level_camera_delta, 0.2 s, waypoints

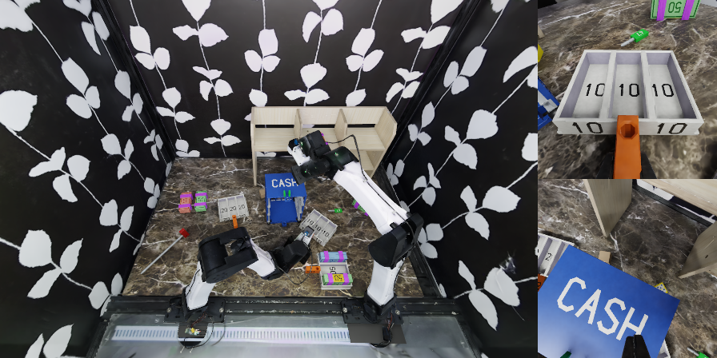R 109 617 538, -30 81 50, 86 0 51, 2. L 161 850 381, 58 44 68, 75 5 -66, 16. Camera 883, 1 77 64, 100 -1 0

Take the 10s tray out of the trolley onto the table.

R500500500500500500501 L511493498502508490484
